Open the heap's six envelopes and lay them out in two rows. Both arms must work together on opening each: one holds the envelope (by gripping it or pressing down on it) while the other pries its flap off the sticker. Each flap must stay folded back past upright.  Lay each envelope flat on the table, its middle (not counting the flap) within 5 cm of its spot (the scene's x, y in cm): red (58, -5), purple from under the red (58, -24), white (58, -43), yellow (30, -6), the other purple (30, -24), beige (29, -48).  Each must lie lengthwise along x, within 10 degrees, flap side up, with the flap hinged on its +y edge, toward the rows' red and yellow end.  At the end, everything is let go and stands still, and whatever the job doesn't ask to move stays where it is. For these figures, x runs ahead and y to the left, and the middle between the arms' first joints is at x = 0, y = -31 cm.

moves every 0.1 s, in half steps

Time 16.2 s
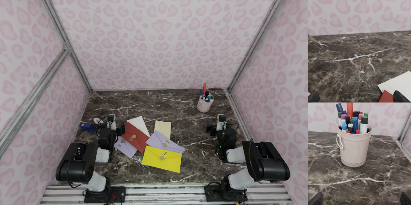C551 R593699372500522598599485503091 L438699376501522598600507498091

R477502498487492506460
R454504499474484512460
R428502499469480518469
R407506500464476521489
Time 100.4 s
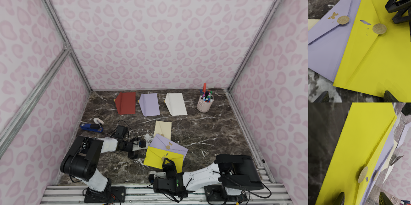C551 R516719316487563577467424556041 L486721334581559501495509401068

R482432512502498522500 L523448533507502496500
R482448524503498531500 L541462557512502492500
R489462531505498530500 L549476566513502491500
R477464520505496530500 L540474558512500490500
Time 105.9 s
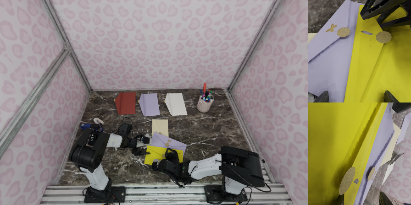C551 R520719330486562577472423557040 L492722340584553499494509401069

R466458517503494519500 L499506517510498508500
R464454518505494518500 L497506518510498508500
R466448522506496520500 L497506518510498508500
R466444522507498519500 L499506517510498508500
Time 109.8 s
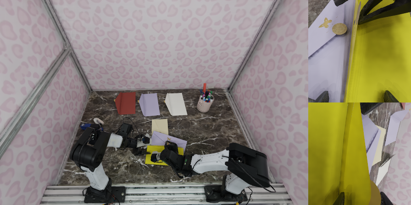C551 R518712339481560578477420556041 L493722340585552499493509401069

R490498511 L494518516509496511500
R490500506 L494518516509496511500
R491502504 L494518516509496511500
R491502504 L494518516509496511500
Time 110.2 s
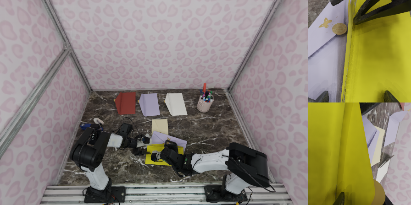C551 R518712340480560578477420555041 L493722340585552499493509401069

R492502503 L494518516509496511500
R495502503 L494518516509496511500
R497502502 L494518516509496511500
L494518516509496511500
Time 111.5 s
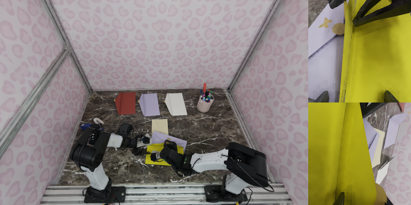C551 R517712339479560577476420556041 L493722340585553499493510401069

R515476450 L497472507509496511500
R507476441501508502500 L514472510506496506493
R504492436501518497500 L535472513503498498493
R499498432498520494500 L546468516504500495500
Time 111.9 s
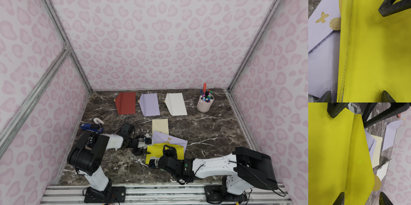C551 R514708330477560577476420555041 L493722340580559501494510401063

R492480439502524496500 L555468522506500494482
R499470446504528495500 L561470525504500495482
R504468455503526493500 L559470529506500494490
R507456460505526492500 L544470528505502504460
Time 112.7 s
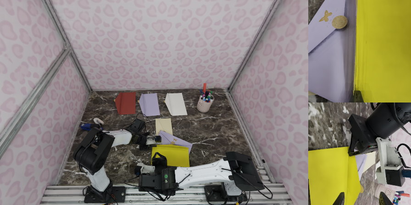C551 R501695315486561578490421560041 L501723343570572500490510401001

R542500502507508486500 L513474501500504493500
R529500500507506488500 L515472505501504490500
R522498500509504492500 L517472504500504488499
R520496501507502493500 L517472504500502488499
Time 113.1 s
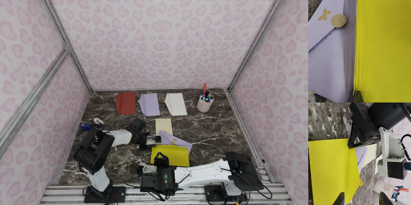C551 R505695315492561579488421560041 L501723342569573499489509401001

R514496500506502494500 L510452505485502491499
R510496501504500495500 L505434508469502492499
R507498500 L504410500460502493499
L498406482455500496499
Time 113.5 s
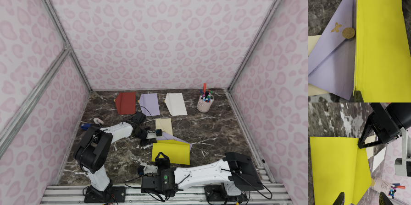C551 R506695315493560580487420559041 L502713346569572491489499401001

L493420459454502499499
L492420443458502498499
L492416436463500495499
L493418441472498494499
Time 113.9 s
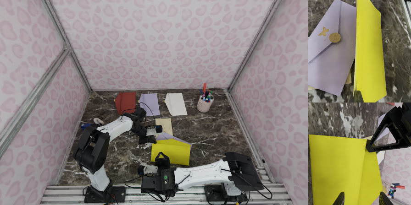C551 R506695315493559580487420558041 L501705339566572478488480403001

L496410443483498492499
L500412452491498489499
L505420456495498489499
L508434464495498489499
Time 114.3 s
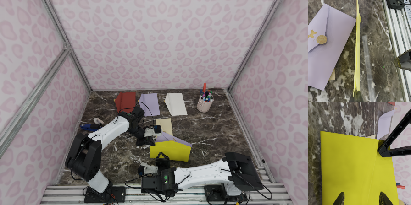C551 R506695315494559580486420558041 L499696333566571475489476404001

L509440477496498491499
L510442489498498489499
L511442495500498488499
L511444495501498487499
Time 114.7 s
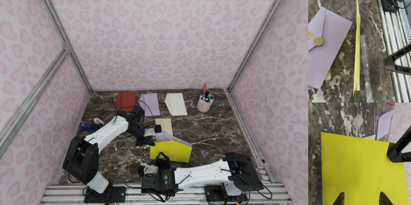C551 R506695315494559580486420558041 L499692331566571474489475404001

L511446495501498487499
L511448495501500487499
L512448497501500487499
L511448495501500487499
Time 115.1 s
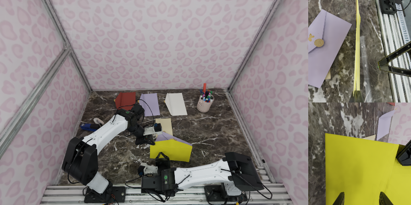C551 R506695315494559580486420558041 L499689331566571474490474404001

L511456495501500487499
L511460495501500487499
L511464495501498487499
L512464497503498486499
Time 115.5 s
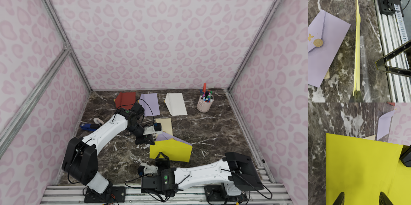C551 R506695315494559580486420558041 L498688331565571473490473404001

L512464497503500486499
L512466497503500486499
L512470500502500489499
L509480499502500492499
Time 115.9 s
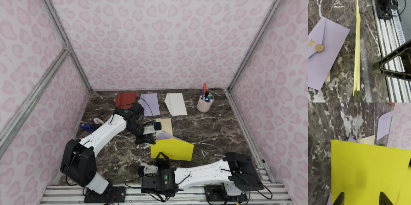C551 R506695315493559580486420558041 L500684330568568474489475404001

L506490501
hold
hold
hold
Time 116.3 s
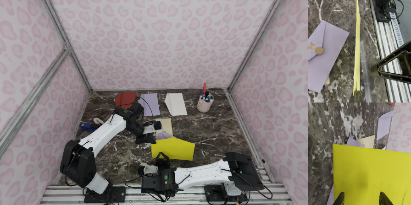C551 R506695315493559580486420558041 L500683330569567474488475404001

hold
L489504502501484502499
L481504503501468502499
L464506504501454502499
L456508509500448504499
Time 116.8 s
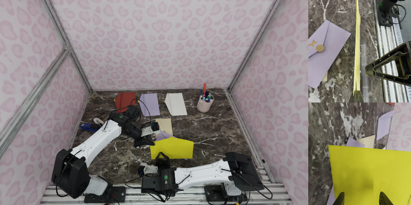C551 R506695315493559580486420558041 L497682328573566483500475403001

R516504514 L450512522500444507499
R531506530500502500500 L449518528498442508499
R549510550 L449520528498444508499
R553510564501506502500 L451520527501446509499
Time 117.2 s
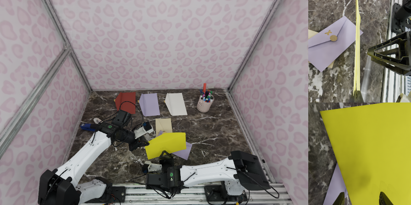C551 R511696317494560580485420558041 L491681328575566499521474406001

R541510557 L458518527501454509499
R536514555 L458518527501454509499
R534522557 L456520528500452507499
R532520553 L457522525500458507499
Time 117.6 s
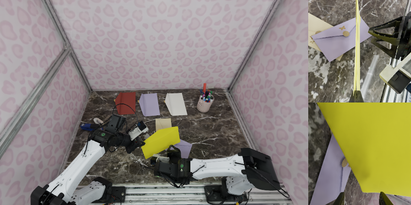C551 R523700327498560580486420559041 L485681329573567515542474413001

R529526553500500504500 L455520526500456507499
R522532553500498507500 L454520528501454509499
R521532548502498506500 L457520525501458509499
R506518532502498506500 L451520524503452508499
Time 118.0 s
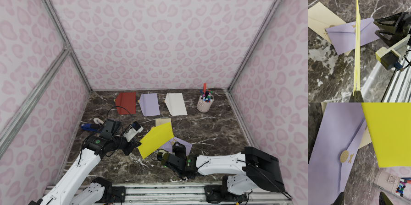C551 R530706334500560580486421560041 L480681329568568527557474422001

R485498517503496508500 L445520529503446508499
R479490511501498509500 L437522528501440509499
R487494509502498506500 L434520531503438508499
R489494509 L434522531501436509499
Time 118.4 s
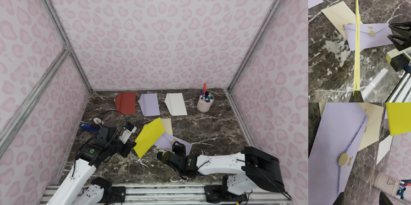C551 R529706335497560580486421559041 L473682329560568542573475437001

R489494509 L431526530501434509499
R493496507 L431526530501434509499
R496498505 L430526528501434509499
R498498504 L432528527501434509499
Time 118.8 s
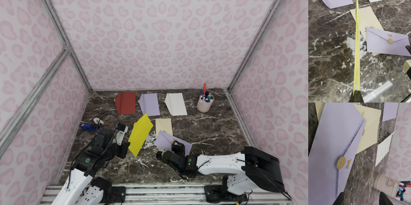C551 R528706336496560580487420559041 L466683330547569556587476457001

L431530526501434509499
L430534524501434509499
L429532522503432508499
L426550522502448499499
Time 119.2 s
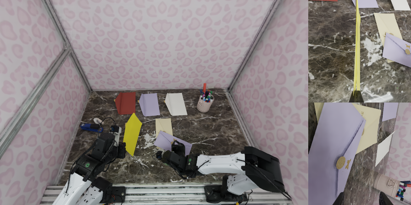C551 R528706336496560580488420559041 L458687331530570565595475483001

L423566521502464489499
L426572522504476483499
L440564517506494480499
L454552518509508477499
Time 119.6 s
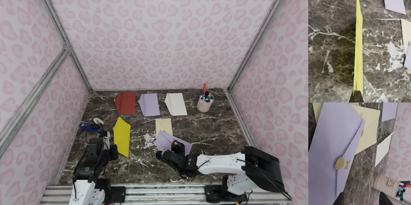C551 R528705336495559580488420559041 L446698332522571567594467503001

L451550517511514476499
L477536512512520485499
L487544513512524485499
L489552512516522485499
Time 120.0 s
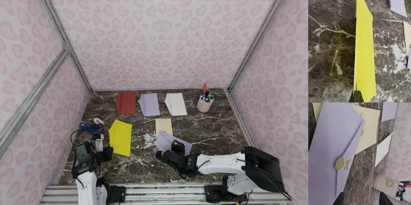C551 R528705336495559580488420559041 L438707333533566567588453503001

L469574511511512481499
L475582509511510476499
L484574513517512475499
L490544514520512487499
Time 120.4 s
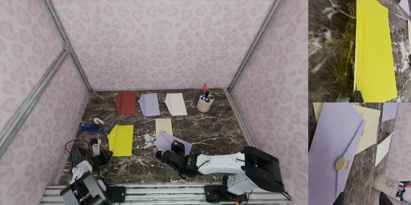C551 R528705336496559580488420559041 L435720333544563564578438506001

L491514515523508502499
L494502509518506512517
L497502502511504510517
L501508494505502504513
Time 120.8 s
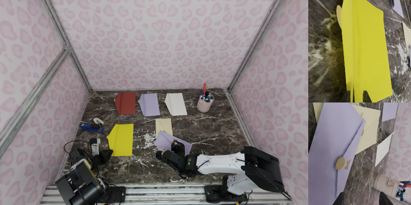C551 R528705336496559580488420559041 L434721335547556568578437498017

L503512493
L502512492
L500508496
L485486488
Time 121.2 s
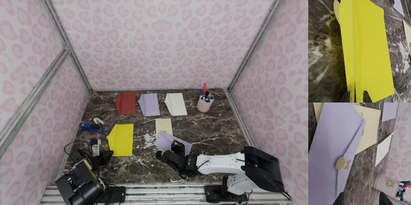C551 R528705336496560580488420559041 L434722334547556568578438497017

L475472483
L471460481
L484464486
L501466487498508497500
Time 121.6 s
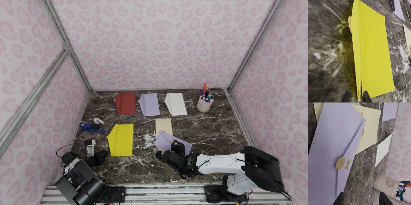C551 R528705336496560580487420559041 L428718333544556570580440498017

L510470489497506495500
L505466492497504495500
L501466497
L501468497
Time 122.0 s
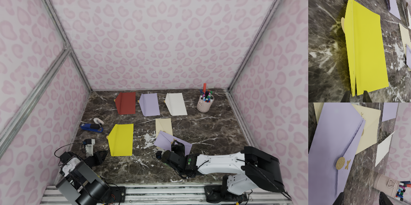C551 R528705336496560580487420559041 L428714332546556569579439496017

L501470497
L499470498
L500472500
L500476500
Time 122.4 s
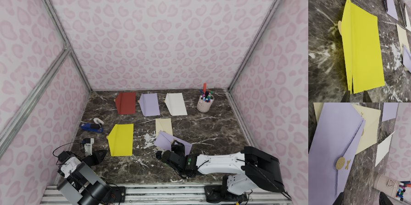C551 R528705336496560580488420559041 L428711332547556568579439496017

L500482500
L500486500
L498488501
L498488501
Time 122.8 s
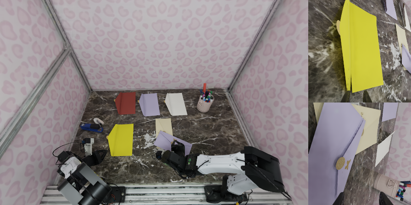C551 R528705336496560580488420559041 L428711331547556568579438497017

L499488503
L499490503
L501492502
L500496500
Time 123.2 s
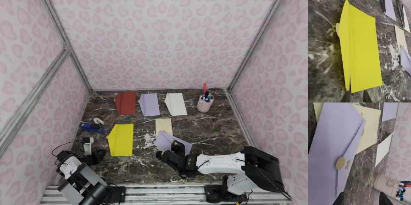C551 R528705336496560580488420559041 L428710332547556568579438496017

hold
hold
hold
hold
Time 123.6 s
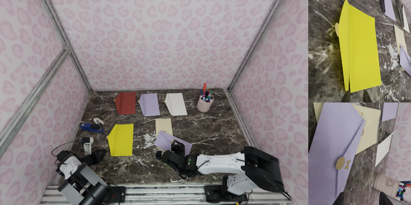C551 R528705336496560580488420559041 L428709332547556568578438497017

L514492507506512506540
L529482512513526509540
L551474524518538512533
L564470530521544515513
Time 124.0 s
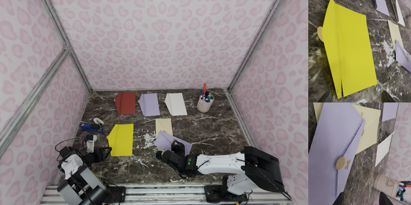C551 R528705336496560580488420559041 L432707333552555565579440487062

L574474533524544515507
L569476537524542515500
L566482540524538515500
L564486544524538515500
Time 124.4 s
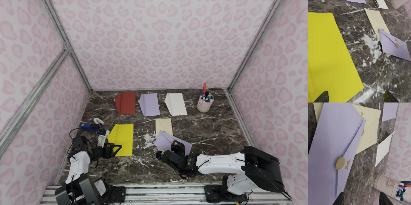C551 R528705336496560580488420559041 L448704337567552553574448457069

L564488547527536516500
L561494551526536519500
L560500552527536520500
L557502556528536522500
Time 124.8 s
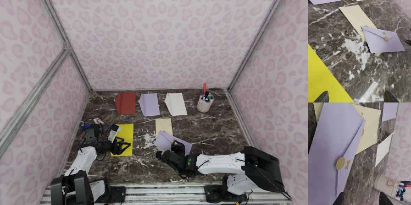C551 R528705336496560580488420559041 L460702342576551540563456436069

L558506558531536523500
L560508556533536522500
L562512555536538522500
L563516554537538521500
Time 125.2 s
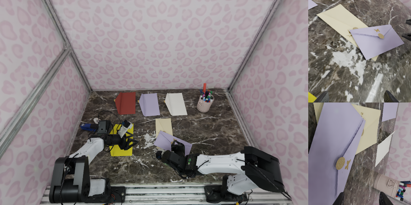C551 R528705336496560580488420559041 L472704348581552528549466420069

L565518553537540521500
L567522552536540519500
L567524552536542519500
L567528549536542519500
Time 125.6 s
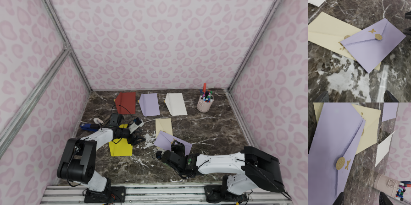C551 R528705336496560580488420559041 L484706354582555516531480407069

L568532547536544519500
L568536542535544521500
L565540539532544520500
L565542534530544521500
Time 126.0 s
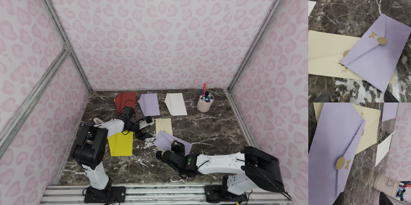C551 R528705336496560580488420559041 L496709361581558505509495401069

R500512504 L564544530527544520500
R498524508 L563546528526546521500
R498540511 L558546524525544520500
R499550510 L550546518522540519500
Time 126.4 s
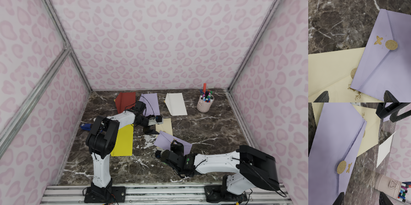C551 R527707337496559580489420559041 L507712367578562496489507401069

R503550505 L536544508517532520500
R503546505 L518550498511522517500
R500538507 L504554495506512513500
R500534507 L494554494502506511500
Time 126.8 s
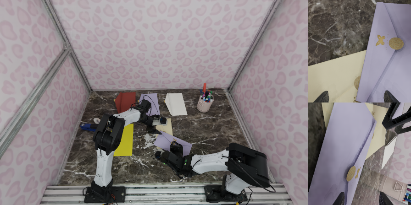C551 R527715339497559581489420558041 L512716368574566490476512404069

R502524503 L495546496503504508500
R502522499 L496542498503502508500
R502524499 L496540498504502507500
R505530497 L496546498503502508500
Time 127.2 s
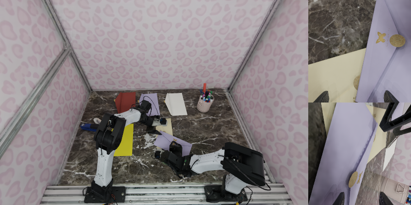C551 R527716340496558581490419558041 L512717368574566490475513404069

R508534497496496498500 L495550496503502508500
R508530497 L494552494501500509500
R506524498 L493548493500500507500
R505518497 L495542492500500507500
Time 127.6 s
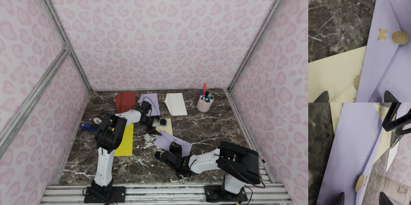C551 R527719340496559581490419558041 L512720369574567490475513404069

R507514496498496497500 L496538493500500507500
R508514495497496495500 L496536493500500507500
R510514494497496495500 L495536492500502507500
R510516494497496495500 L495536492500502507500
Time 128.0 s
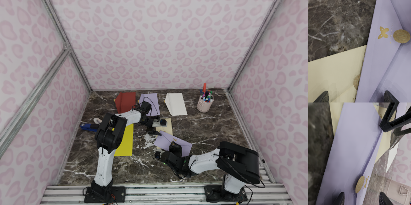C551 R527719340496558581491419558041 L512720369574567490475514404069

R508514495497496495500 L495532492500502507500
R508514495497498495500 L497520495
R508514495496498493500 L497518495
R508512495494498494500 L497518495
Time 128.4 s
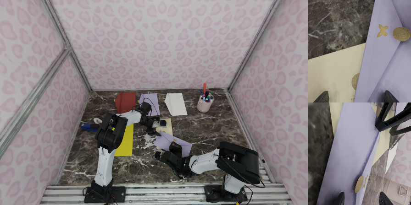C551 R527719340495558582491418557041 L512722369573567490475513404069

R508512495494498494500 L497518495
R508512495496500493500 L497516495
R507510496497500495500 L497516495
R507510496 L497516495
R507510496 L497516495
R507510496 L497516495
R507510496 L497516495
R507508496 L497516495
R507508496 L497516495
R507508496 L497516495
R507508496 L497516495
R507508496 L497516495
R508500505 L497514495
R508490512 L497512495
R508492523 L497512495
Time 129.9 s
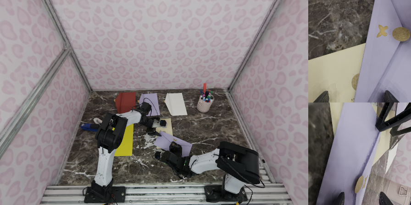C551 R527719341495558581490419558041 L512722368574567490475514404069

R507494536 L497512495
R503494541 L497512495
R495492541 L497512495
R487490539 L497512495
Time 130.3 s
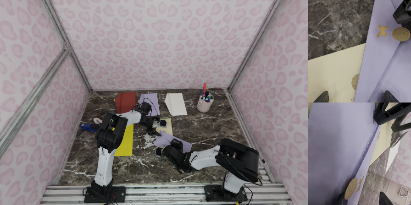C551 R529720346498560580489420559040 L512722369574567490474514404069

R484486539502496503500 L497512495
R483484540503496505500 L497512495
R484480541503496505500 L497512495
R484476541503496505500 L497512495
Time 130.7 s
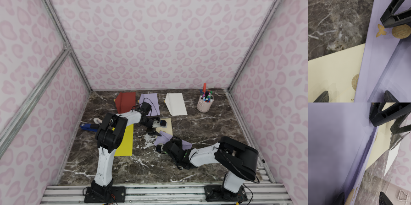C551 R529720349498561579487421560040 L512722369574567490474514404069

R483470544504498507500 L497512495
R485464543507498507500 L496512493
R484460539507500507500 L496512493
R485456536510500508500 L496512493
